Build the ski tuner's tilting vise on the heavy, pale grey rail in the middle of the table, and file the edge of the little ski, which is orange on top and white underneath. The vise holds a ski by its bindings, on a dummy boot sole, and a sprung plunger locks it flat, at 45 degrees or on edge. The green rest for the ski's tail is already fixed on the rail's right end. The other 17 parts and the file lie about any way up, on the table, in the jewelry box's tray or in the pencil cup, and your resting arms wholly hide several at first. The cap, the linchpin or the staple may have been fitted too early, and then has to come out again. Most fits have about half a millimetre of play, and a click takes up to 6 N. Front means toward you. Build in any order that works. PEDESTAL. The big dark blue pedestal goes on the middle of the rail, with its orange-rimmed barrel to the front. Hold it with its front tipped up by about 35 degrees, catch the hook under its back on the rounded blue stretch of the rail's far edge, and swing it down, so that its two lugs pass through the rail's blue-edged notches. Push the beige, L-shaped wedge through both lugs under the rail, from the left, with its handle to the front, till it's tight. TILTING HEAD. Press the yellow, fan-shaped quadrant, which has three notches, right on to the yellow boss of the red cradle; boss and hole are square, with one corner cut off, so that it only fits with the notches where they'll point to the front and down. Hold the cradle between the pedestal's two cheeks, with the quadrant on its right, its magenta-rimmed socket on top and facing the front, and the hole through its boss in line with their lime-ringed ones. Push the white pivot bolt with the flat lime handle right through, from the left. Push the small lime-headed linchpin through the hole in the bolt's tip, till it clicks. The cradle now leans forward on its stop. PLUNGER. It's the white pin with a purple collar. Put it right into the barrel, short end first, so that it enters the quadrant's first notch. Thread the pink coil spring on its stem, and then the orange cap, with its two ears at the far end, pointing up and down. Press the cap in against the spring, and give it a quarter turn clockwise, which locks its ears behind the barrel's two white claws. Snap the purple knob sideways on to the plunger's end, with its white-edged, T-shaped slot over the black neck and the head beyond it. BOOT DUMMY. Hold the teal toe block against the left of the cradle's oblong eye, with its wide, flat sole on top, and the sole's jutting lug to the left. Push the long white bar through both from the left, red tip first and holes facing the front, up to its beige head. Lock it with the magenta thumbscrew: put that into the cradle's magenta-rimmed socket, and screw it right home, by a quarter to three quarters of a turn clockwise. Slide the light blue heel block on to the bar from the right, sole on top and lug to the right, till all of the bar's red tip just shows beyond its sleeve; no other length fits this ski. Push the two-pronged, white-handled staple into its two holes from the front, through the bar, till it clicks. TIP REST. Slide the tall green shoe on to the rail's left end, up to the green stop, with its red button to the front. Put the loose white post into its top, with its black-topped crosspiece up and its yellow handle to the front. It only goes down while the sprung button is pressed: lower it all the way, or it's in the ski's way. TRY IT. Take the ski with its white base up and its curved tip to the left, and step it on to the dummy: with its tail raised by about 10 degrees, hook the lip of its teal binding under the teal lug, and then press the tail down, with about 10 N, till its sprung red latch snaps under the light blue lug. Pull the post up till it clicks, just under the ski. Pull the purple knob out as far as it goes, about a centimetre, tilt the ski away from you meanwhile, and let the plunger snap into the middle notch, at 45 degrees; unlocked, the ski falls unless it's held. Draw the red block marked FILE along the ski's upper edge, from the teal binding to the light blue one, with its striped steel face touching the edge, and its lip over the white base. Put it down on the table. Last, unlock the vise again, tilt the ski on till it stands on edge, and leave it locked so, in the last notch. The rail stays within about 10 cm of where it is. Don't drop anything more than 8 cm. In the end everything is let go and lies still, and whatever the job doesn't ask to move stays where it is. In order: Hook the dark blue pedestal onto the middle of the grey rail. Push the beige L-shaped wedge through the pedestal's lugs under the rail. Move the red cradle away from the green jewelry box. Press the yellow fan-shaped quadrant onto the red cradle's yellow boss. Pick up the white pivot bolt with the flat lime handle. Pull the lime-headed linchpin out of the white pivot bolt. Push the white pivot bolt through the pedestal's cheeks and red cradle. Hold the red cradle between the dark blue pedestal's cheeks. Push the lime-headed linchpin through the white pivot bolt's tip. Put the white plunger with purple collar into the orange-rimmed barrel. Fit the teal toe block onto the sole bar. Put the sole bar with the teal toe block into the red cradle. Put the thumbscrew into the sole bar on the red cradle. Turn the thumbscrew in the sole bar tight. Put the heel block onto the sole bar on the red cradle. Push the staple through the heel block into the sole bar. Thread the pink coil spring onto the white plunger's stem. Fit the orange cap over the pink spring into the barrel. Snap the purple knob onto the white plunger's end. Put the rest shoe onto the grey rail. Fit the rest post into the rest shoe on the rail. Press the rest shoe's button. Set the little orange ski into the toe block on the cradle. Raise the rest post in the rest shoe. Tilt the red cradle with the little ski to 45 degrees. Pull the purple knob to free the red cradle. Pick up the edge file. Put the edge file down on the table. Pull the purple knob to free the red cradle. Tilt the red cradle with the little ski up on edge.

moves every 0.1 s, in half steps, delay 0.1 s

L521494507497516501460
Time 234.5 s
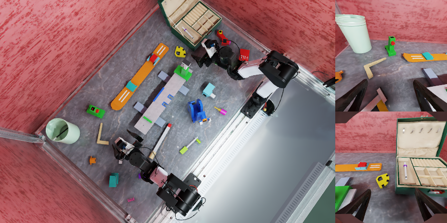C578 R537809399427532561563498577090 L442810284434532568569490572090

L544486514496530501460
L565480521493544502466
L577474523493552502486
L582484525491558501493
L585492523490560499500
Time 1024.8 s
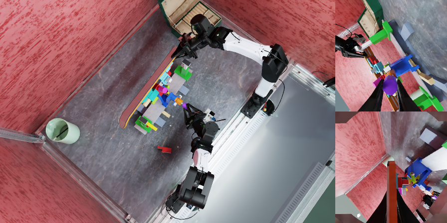C578 R504776371418543463557571458008 L520799321453523585467585459024

R508496496 L537508495499518496490
R505498497 L539508496499518496490
R503498497 L537508495499518496490
L535506497499516496490
L534508498499516496490
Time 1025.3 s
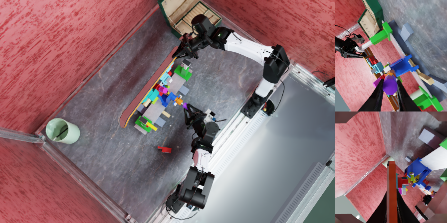C578 R505776371418544464557571458008 L520800321453523585467585459024

L534508498499516496490
R492502504495498496514 L532508498499516496490
R484506510492498491507 L532506498499516496490
R477508514490498486500 L532506498499516496490
R468512521488500486500 L532508498499516496490
R470522520485500482500 L534506498499516496490
R470524520483500482500 L532508498497516495490
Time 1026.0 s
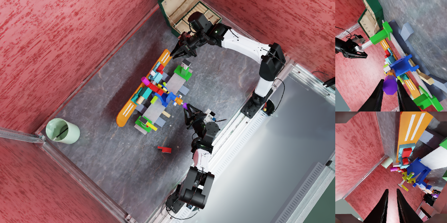C578 R502776373422549461562565456015 L520800321453523585467585459024

R478516516487500487500 L532508498497516495490
R479514514489500490500 L534508498497516495490
R481514513488502492500 L532508498497516495490
R476514515490502493500 L532508498497516495490
R475518517488502492500 L532508498497516495490
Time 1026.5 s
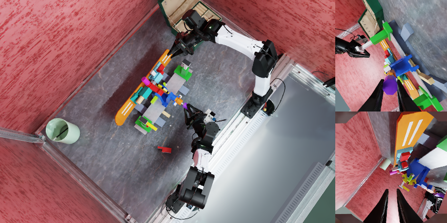C578 R500778375426552458567558453015 L520800321453523585467585459024

R475518517489502490500 L532508498497516495490
R475518517489502490500 L532508498497516495490
R481514515490502493500 L532508498497516495490
R484512512491502495500 L532508498497516495490
R487510508492502498500 L534508498497516495490
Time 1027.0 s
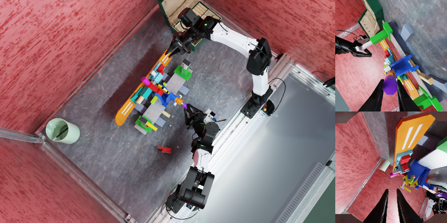C578 R498780376429555456570552451015 L520800321453523585467585459024

R486508510494502498500 L532508498497516495490
R486508510 L532508498497516495490
R486508512 L532508498497516495490
R489508509 L532508498497516495490
R492504506 L532508498497516495490
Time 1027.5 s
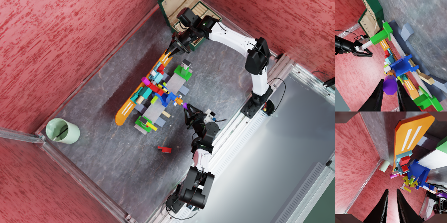C578 R497782377429555456571550450015 L520800321453523585467585459024

R493496502 L532508498497516495490
R495492503 L532508498497516495490
R496492501 L532508498497516495490
L532508498497516495490
L534508498497516495490
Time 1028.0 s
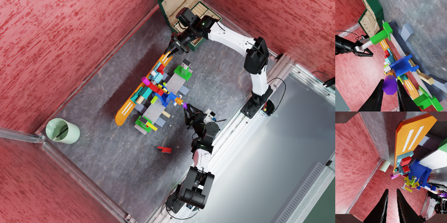C578 R496781377429554455570550449015 L520800321453523585467585459024

L532508498497516495490
L532508498497516495490
R503488518511504506540 L532508498497516495490
R503474535520508511540 L532508498497516495490
R507486542529512514540 L532508498497516495490
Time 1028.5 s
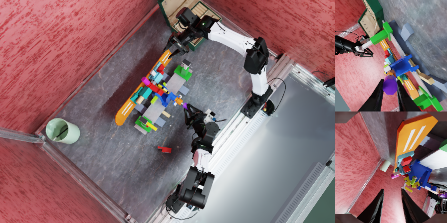C578 R496781378428553456569552450054 L520800321453523585467585459023

R513498550537514516523 L532508498497516495490
R522526549541516515514 L532508498497516495490
R521542547543516518500 L532508498497516495490
R516554543541514517500 L532508498497516495490
R510550539537512516500 L532508498497516495490
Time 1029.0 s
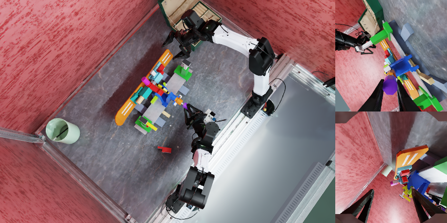C578 R499791383422555469563562454077 L520800321453523585467585459023

R505536537534510517500 L532508498497516495490
R503508530529508516500 L532508498497516495490
R504500527525508514500 L532508498497516495490
R505496525523508514500 L532508498497516495490
R508504520520508511500 L532508498497516495490
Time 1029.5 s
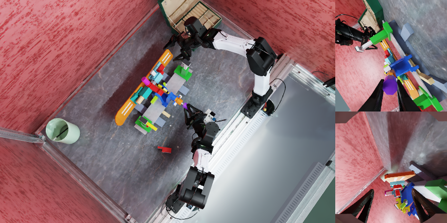C578 R500800386419554477558570458077 L520800321453523585467585459023

R511506518518506508500 L532508498497516495490
R509500518517506507500 L532508498497516495490
R509500518517506506500 L532508498497516495490
R510504516515506505500 L532508498497516495490
R510508514513506504500 L532508498497516495490
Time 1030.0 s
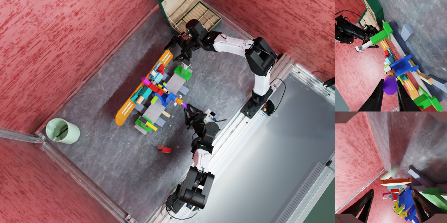C578 R500803387417552480556573460077 L520800321453523585467585459023

R512508514513506504500 L532508498497516495490
R510504514512506502500 L532508498497516495490
R510498514512506502500 L532508498497516495490
R508496513510504501500 L532508498497516495490
R509496511510504501500 L532508498497516495490
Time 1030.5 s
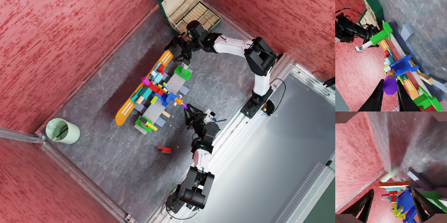C578 R500804388416552482554575462077 L520800321453523585467585459023

R510498509508504501500 L532508498497516495490
R510498509508504501500 L534508498497516495490
R508496509506504500500 L532508498497516495490
R506492506506504502500 L532508498497516495490
R503488503 L532508498497516495490
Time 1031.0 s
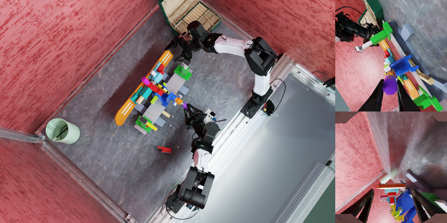C578 R501805389416553484554575462077 L520800321453523585467585459023

R502490501 L532508498497516495490
R500496500 L532508498497516495490
L532508498497516495490
L532508498497516495490
L534508498497516495490
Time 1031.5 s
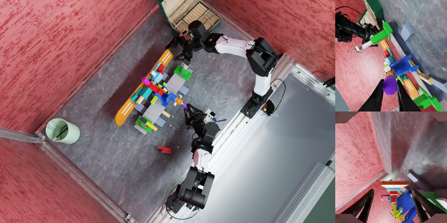C578 R502804389415552486553577464077 L520800321453523585467585459023

L532508498497516495490
L532508498497516495490
L532508498497516495490
L532508498497516495490
R489508494 L532508498497516495490
R482512492500498500500 L532508498497516495490
R482512492 L532508498497516495490
R480518491 L532508498497516495490
R476524490 L532508498497516495490
R474528489 L532508498497516495490
R473530491 L532508498497516495490
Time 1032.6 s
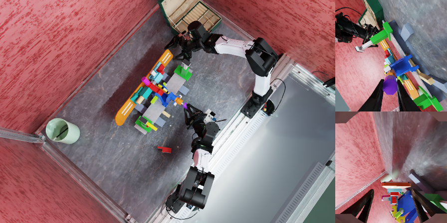C578 R500804389415551486552578464077 L520800321453523585467585459023

R475524494498498499500 L532508498497516495490
R472520495 L532508498497516495490
R474516496 L532508498497516495490
R476512496 L532508498497516495490
R480506498 L532508498497516495490
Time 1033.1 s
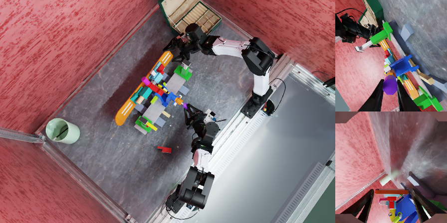C578 R498807388415551486553577464077 L520800321453523585467585459023

R482504498 L532508498497516495490
R482504498 L532508498497516495490
R484506497 L532508498497516495490
R486506498 L532508498497516495490
R492506498 L532508498497516495490
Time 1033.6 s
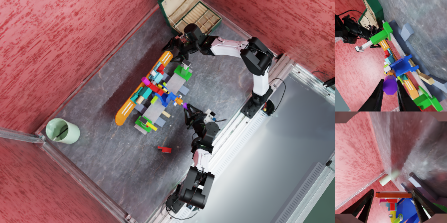C578 R496808388415551485553577465077 L520800321453523585467585459023

L532508498497516495490
L532508498497516495490
L532508498497516495490
L532508498497516495490
R500500500500500500460 L532508498497516495490
R500500500500500500460 L532508498497516495490
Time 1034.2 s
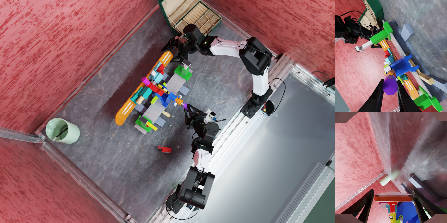C578 R496808388415551485553577464059 L520800321453523585467585459023

R500500500500500500460 L534508498497516495490
R500500500500500500460 L532508498497516495490
R500498500500500500460 L532508498497516495490
L532508498497516495490
L532508498497516495490
L532508498497516495490
L532508498497516495490
L532508498497516495490
L534508498497516495490
L532508498497516495490
L532508498497516495490
L532508498497516495490
R499490502506500508490 L532508498497516495490
R497482503512500516490 L532508498497516495490
R494472504521500528490 L532508498497516495490
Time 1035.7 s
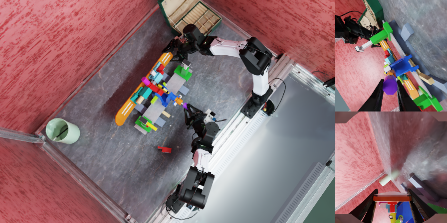C578 R496808388415550486552578465059 L520800321453523585468585459023

R494460504526500536490 L532508498497516495490
R496450505529500541490 L532508498497516495490
R497438503534500545490 L532508498497516495490
R497432501535500547490 L532508498497516495490
R499426502537498548490 L532508498497516495490
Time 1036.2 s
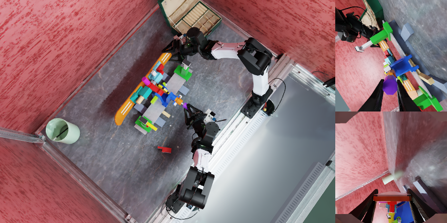C578 R495806388407536491537589473059 L520800321453523585468585459023

R500424500538498546490 L532508498497516495490
R503426499536498543490 L532508498497516495490
R503432497535498541490 L532508498497516495490
R506436496531498540490 L532508498497516495490
R506442496528498536490 L532508498497516495490
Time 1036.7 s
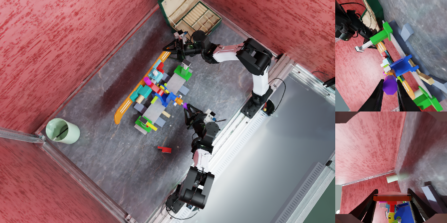C578 R495799389402519495519597488059 L520800321453523585468585459023

R506448494525498533490 L532508500497516495490
R506454496521500528490 L532508498497516495490
R508460496516500522490 L532508498497516495490
R506466496513498517490 L532508500497516495490
R506470494510498514490 L532508498497516495490
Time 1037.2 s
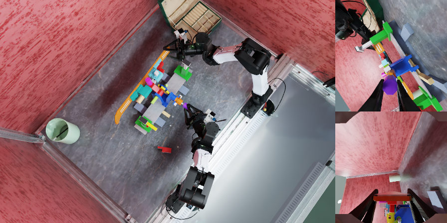C578 R495795389401510496511599495059 L520800321453523585468585459023

R506472494508498513490 L532508498497516495490
R506474494508498513490 L532508498497516495490
R506476496509498511490 L532508498497516495490
R505478497506500508490 L532508500497516495490
R503482497504500508490 L532508498497516495490
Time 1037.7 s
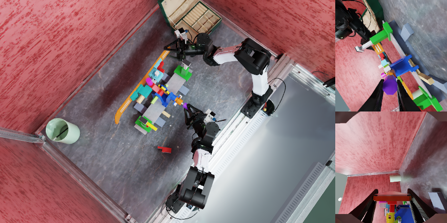C578 R495794388400507496507600498059 L520800321453523585468585459023

R503486499 L532508498497516495490
R501488498 L532508500497516495490
R501490498 L532508500497516495490
R501492498 L532508500497516495490
R500492500 L532508500497516495490
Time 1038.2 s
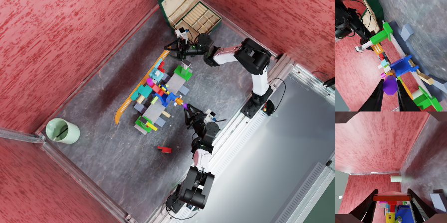C578 R495793388400505497505600499059 L520800321453523585468585459023

R500494500 L532508498497516495490
R500494500 L532508500497516495490
R500494500 L532508498497516495490
R500494500 L532508500497516495490
R500494500 L532508500497516495490
R500494500 L532508500497516495490
R500494500 L532508498497516495490
R500494500 L532508500497516495490
R500494500 L532508500497516495490
R500494500 L532508500497516495490
R500494500 L532508500497516495490
R501490498503498503490 L521506499499512497490
R501488498504498506490 L513504500499508497490
R501488498506498506490 L511502499499508497490
R501488496506500508490 L504502501501506498490
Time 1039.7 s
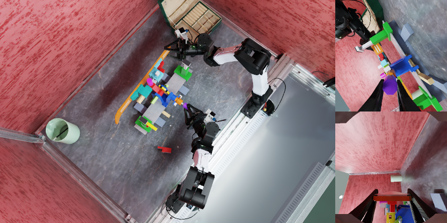C578 R495792388400504496504600499059 L520800321453523585468585459023

R503490497506500508490 L497500501501504498490
R503492499506500508490 L496498501501502498490
R503496499506500506490 L496500501
R502498501506500506490 L495500503
R502500501504502506490 L492500504
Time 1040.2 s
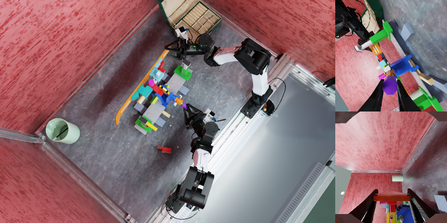C578 R495790388400500495500600503059 L520800321453523585468586460023

R504502501504502506490 L492498506
R503504499503502505490 L490498505
R502504501503502505490 L492500506
R502504501 L492498506
R501504503 L492498504
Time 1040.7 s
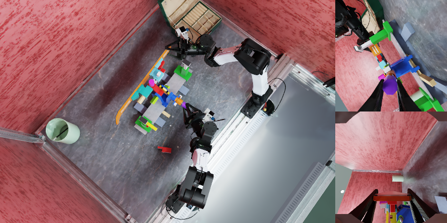C578 R496789387400499496498600505059 L519800322454523586468586460023

R499504502 L494498504
R499506502 L494498504
R499506502 L495498503
R499506502 L497498503
R499506502 L497498503
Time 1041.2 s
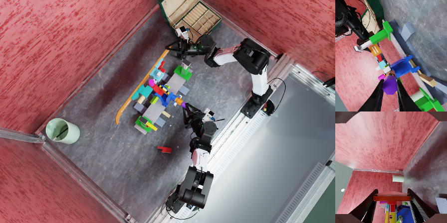C578 R496789387400497496496600507059 L519800322454523586468586460023

R499506502
R499506502
R499506502
R499506502
R499504502 L499498502502500501519
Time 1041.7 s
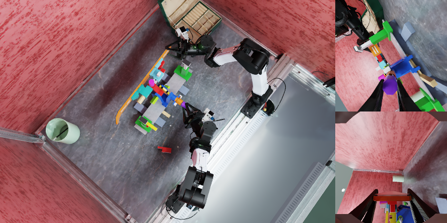C578 R496789387400497496496600506059 L518800322455523586468586460023

R499504502 L500498500500500500519
L500498500503500499516
L496502499
L495504496
L493506496
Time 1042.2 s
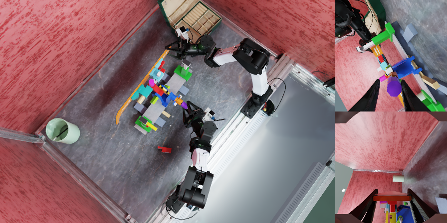C578 R496789387400497496496600506059 L519799323456522587468587462041

L495506496
L496506494
L495506496
L495504496
L495504496
L497504497
L497504497
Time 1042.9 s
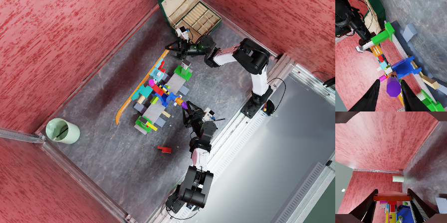C578 R496789387400497496497600506059 L519799323456522587468586461041

L497504497
L499504497
L499504497
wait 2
R497508501496500494490
R497514503491500489490
R497512503493500489490
R495510503492500487490
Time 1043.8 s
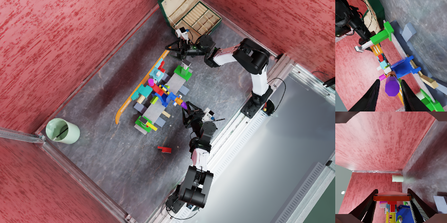C578 R496792388400501497501600501059 L519799322455523587468586461041

R493506502494498486490
R493504502493498483490
R495502503495498484490
R497500501498500487490
R499498502501500490490
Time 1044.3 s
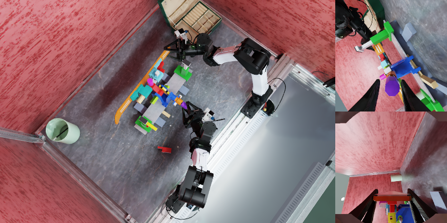C578 R495794388400508495508599493059 L519799322455523587468586461041

R499498502502500492490
R500496500504500495490
R500496500504500495490
R500496500504500495490
R500496500506500496490
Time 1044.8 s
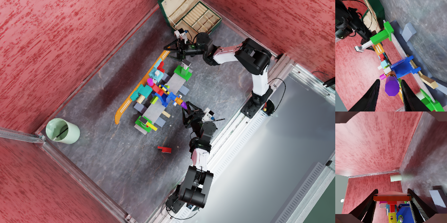C578 R495794388401510495510599493059 L519799322455523587468586461041

hold
hold
hold
hold
hold
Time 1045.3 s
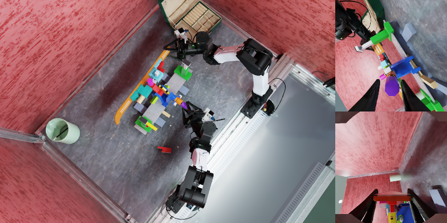C578 R495794388401511495512599494059 L519799322455523587468586461041

hold
R501502503500500500519
R501502503501502498519
R501502503501502498517
R501504503
R501508503
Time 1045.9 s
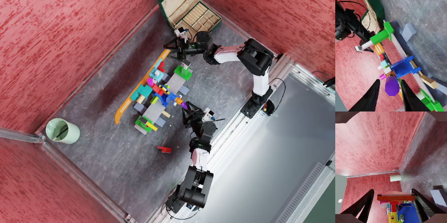C578 R495792388401511495511599495077 L519799322455523587468586461041

R501512503
R501510503
R500510500
R500508500
R500508500
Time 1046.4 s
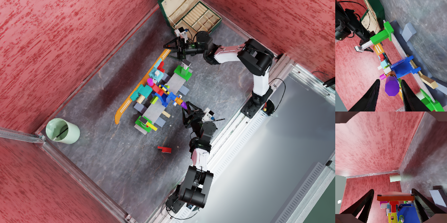C578 R495793388401511496512599495077 L519799322455523587468586461041

R500508500
R500508500
R500506500
R501508498
R501508498
R500506500
R500506500
R500506500
R500506500
R500506500
R500506500
R500506500
R500506500
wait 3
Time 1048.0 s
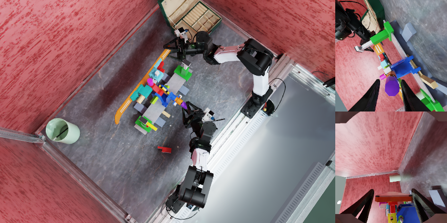C578 R495794389401512496512599494077 L519799322455523587468586461041

hold
R531492502 L511492478501500496500
R559486504502498501500 L522486457504502493500
R559482500 L520482456505500491500
R562446497515496507500 L512478458511498485500
R562428482521492507500 L496482459512494476500
R566426473523488505500 L492488453511494474500
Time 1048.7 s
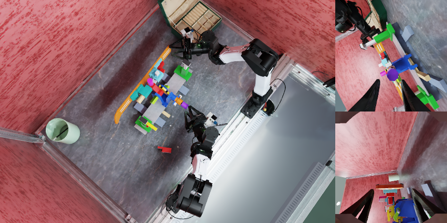C578 R504793388401513497514599496077 L521798315457523587473589463041

R567422469528486505500 L490486459512494470500
R567430467528486503500 L488486465512494468500
R569438463527484500500 L484494465511494466500
R554458469521486500500 L490498474509496473500
R554460469521486499500 L491498476509496473500
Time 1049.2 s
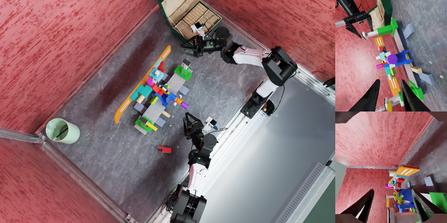C578 R516777384401510492508598515077 L518794307458523588491595470041

R558462464522484497500 L491500476509496471500
R568450459526484498500 L488498471510496468500
R553456465521486499500 L491496476509498473500
R554460463523486499500 L493496477509498471500
R557464462524484497500 L491498476508498469500
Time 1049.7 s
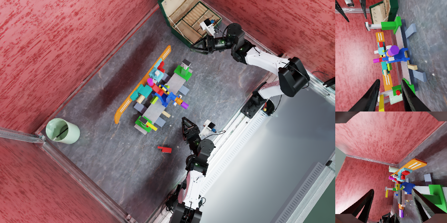C578 R525768379401511487507595531077 L515793302459524588508597477041

R561454461528484498500 L490500474509498467500
R565438454535480501500 L488496471512498462500
R567432450539478502500 L490498467512498458500
R556446457533480502500 L493502475509500465500
R555456453535478501500 L493502475510498461500
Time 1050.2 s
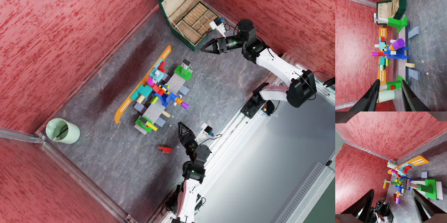C578 R536758374403514482503586551077 L512790296461524589530595487041

R557462447538476500500 L494506473510498457500
R556462444544474501500 L493500470512498451500
R556462438547472503500 L493494470515496446500
R546478435547470503500 L495498475515498446500
R540490435546470502500 L499502479513498445500
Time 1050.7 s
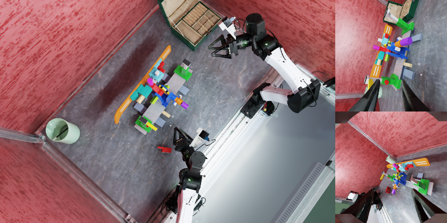C578 R544751368405520475495568573077 L509787291464525590555583499041

R530504438545470504500 L501500484513498445500
R522512444545472504500 L504502487513500445500
R512520449545472504500 L505496491515500446500
R503524453547472505500 L506488494518498445500
R493532458551474506500 L509486497518498443500
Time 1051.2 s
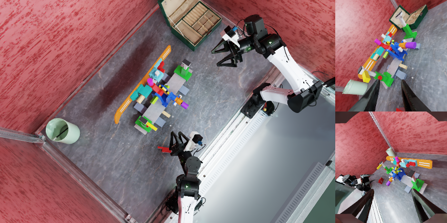C578 R547755360410528467481544588077 L507787288468526591579561510041

R486538464551476506500 L509480499520498444500
R481550469549480505500 L508474501522498444500
R480552477547482505500 L510470503523498449500
R484540484538488506500 L511470506519500460500
R487528489534490507500 L511468506517500466500
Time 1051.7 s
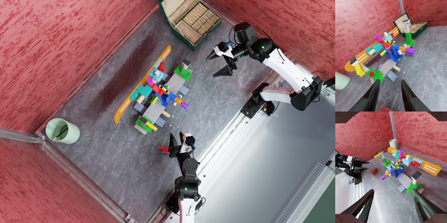C578 R542764354415536462466517593077 L507787287473527593593533518041

R489524490527492507500 L506466506516500471500
R489522488522492505500 L506466506516500476500
R492518491518494504500 L506464506515500480500
R494514492516496503500 L506464506514502483500
R494516492512496502500 L506462506516502484500
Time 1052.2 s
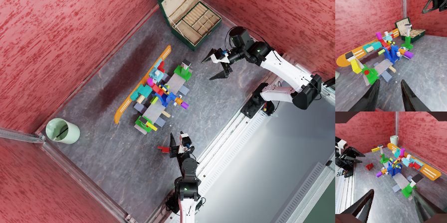C578 R540768353415539464462502592077 L508787287475527593596519521041

R497514491508496501500 L504462506514502488500
R501510492 L508456509518500476500
R502504494 L507452511524498466500
R504504493 L506452508522498469500
R505504491 L506456508519500481500
